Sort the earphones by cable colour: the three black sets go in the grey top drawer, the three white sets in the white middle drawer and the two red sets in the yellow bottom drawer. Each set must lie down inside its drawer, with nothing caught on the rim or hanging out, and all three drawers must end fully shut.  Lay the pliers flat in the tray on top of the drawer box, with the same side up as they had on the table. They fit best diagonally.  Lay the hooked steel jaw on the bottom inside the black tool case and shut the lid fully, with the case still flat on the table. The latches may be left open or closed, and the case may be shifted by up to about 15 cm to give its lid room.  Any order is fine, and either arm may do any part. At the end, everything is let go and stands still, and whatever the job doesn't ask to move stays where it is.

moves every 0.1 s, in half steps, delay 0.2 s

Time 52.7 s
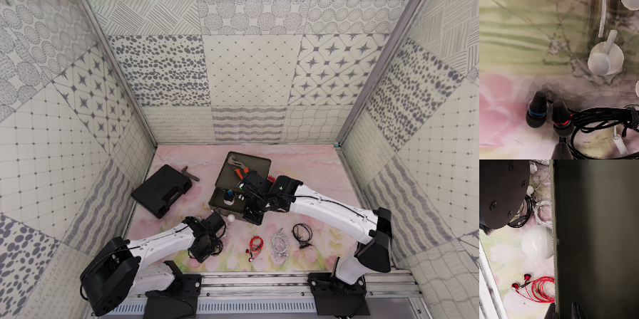C550 R507672327463592513533500595013 L471715303505600496572499570000

L501500506
L501486506
L501450506
L503416507
L503422507
L497450501
L488484490497500505500
L491492492
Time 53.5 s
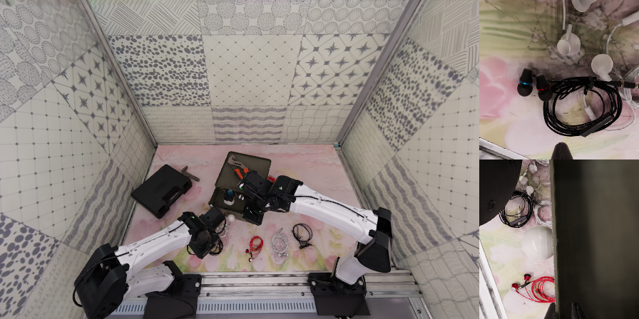C550 R507672327463592513533500595013 L472705305508600499572495570000

L497492498
L499492502
L501492503
L502492504
L504492505
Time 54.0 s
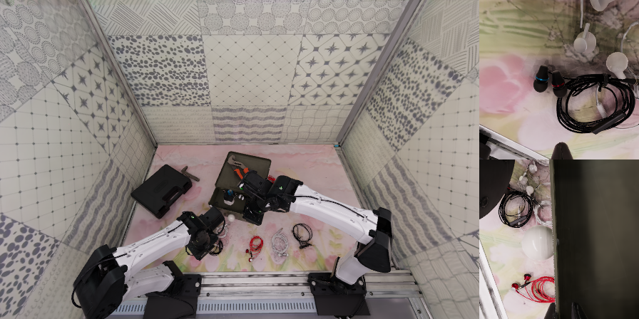C550 R507672327463592513533500595013 L471705303505600496572499570000

L504494505
L502498504
hold
hold
hold
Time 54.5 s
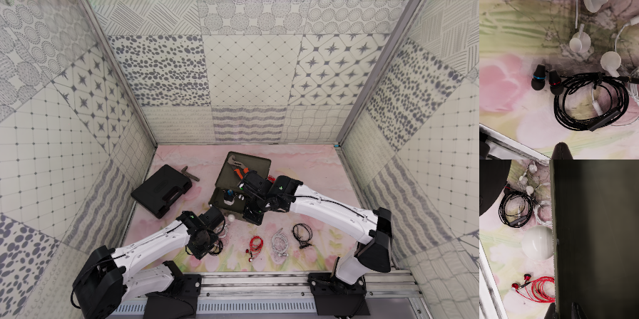C550 R507672327463592513533500595013 L471704304505600498572498570000

L502512501500494500537
L504522500500488500537
L504532500500490500523
L501538498499492502500
L499538497
L501532498
L501528498
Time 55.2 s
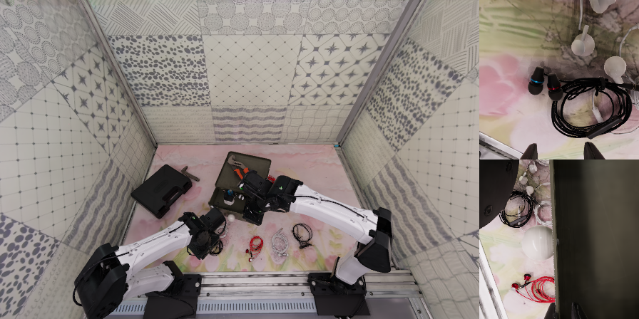C550 R507672327463592513533500595013 L472707304505600498568498573036

L498530499
L498530496
L496528495
L496522495
L497516498
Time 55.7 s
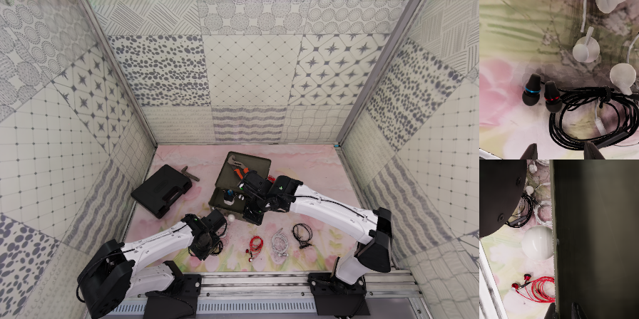C550 R507672327463592513533500595013 L472711304506600499568497574036

L495514497
L494514494
L494512494
L498508496
hold
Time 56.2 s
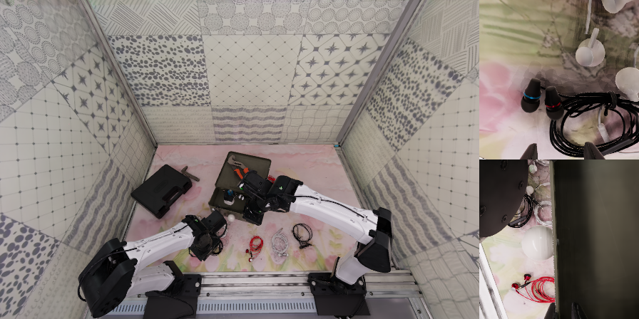C550 R507672327463592513533500595013 L472712304505600498568498574036

hold
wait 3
L498506499
L499512497
L501514498
L502516501
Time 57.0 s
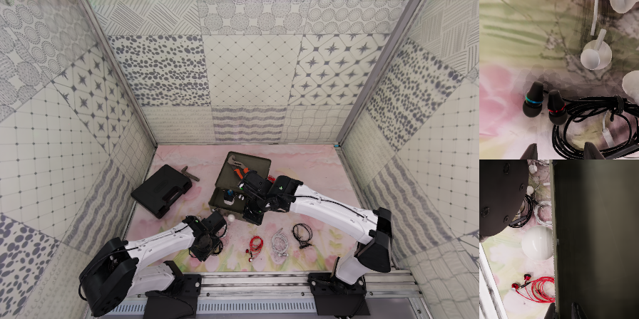C550 R507672327463592513533500595013 L471714303505600498568498574036

L505516503
L505512503
L505506503
L505502503
L503502502
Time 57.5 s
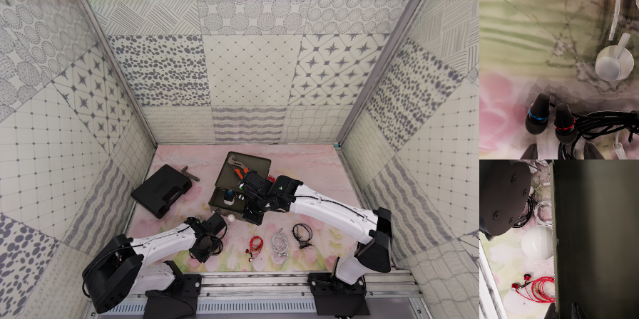C550 R507672327463592513533500595013 L471716303504600497568499574036

L503502502
L503502502
L503502502
L503502502
L503502502
L503502502
L503502502
L503502502
L503502502
L503502502
L503502502501500498470
L503502502501500498470
L504502505502500497486
L506502506
L506502506
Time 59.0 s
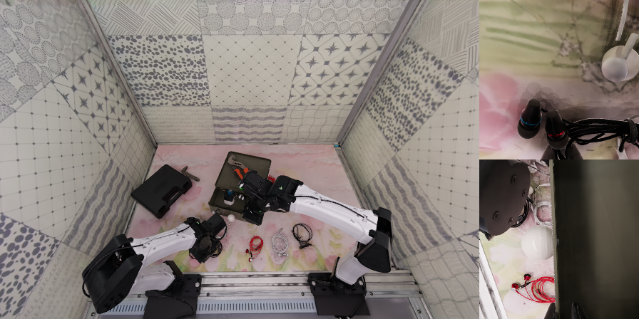C550 R507672327463592513533500595013 L471716302504600497568500574011

L507502504
L507502504
L506502506
L506502506
L506502506
L507502504
L507502504
L506502506
L506502506
L506502506
L507502504
L507502504
L507502504
L506502506
L506488506502500497489
L506474506
L507438504
L507402504
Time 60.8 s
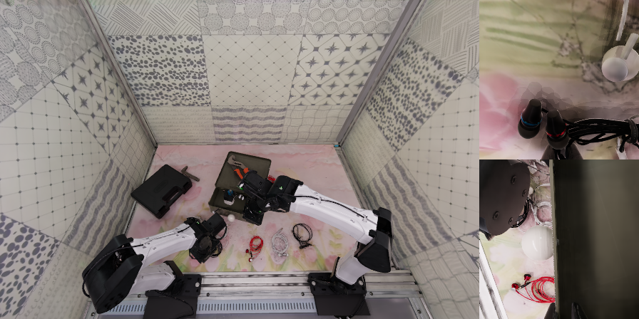C550 R507672327463592513533500595013 L471716303504600497568499574011

L502414501
L492448490
L481484478490500508490
L482490479490500508490
L488490485494500506490
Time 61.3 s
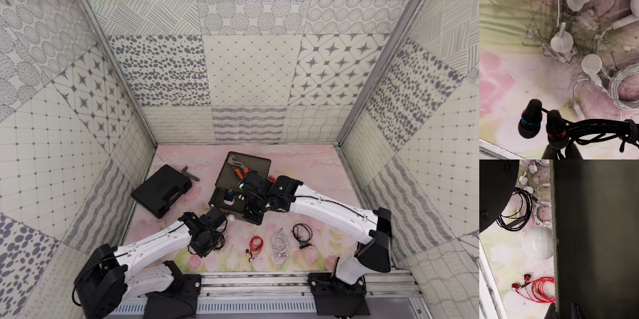C550 R507672327463592513533500595013 L473705305508600501568494573011

L490490489
L494490494
L498490499
L502492501
L502494501
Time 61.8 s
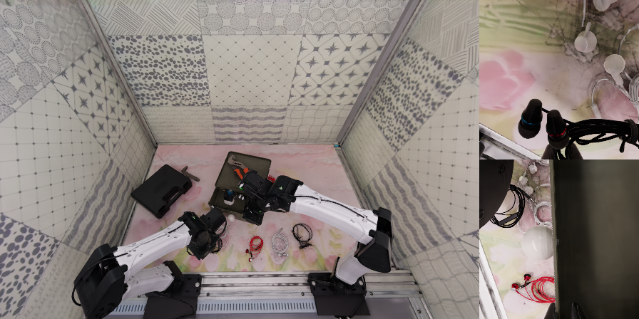C550 R507672327463592513533500595013 L472705303505600498568499573011

hold
hold
hold
hold
L488474504508508498490
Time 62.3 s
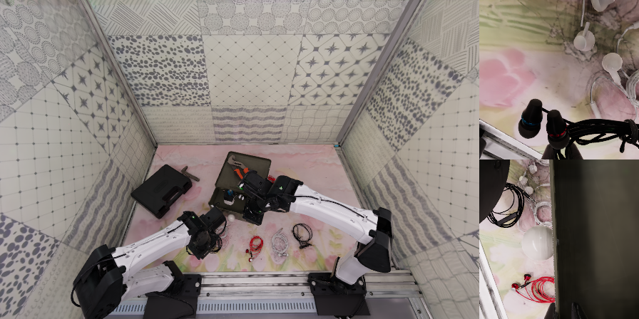C550 R507672327463592513533500595013 L472704303505600498568498574011

L474448507514514497490
L464432508517518499490
L456426510518522502490
L451430507516526508490
L452434508515528510490
L459432512516530508490
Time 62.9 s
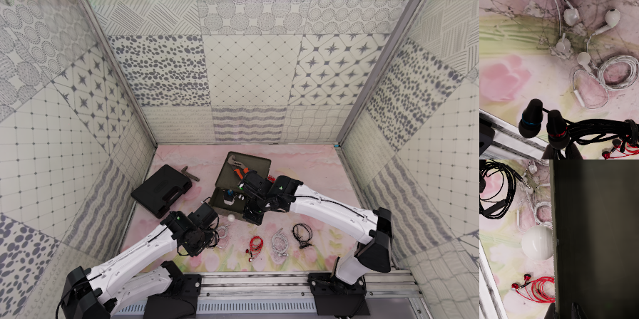C550 R507672327463592513533500595013 L467690306511599510572485568011

L465430518518530509490
L470432521516530508490
L478428527519530507490
L484428533519532507490
L490432534520530506490
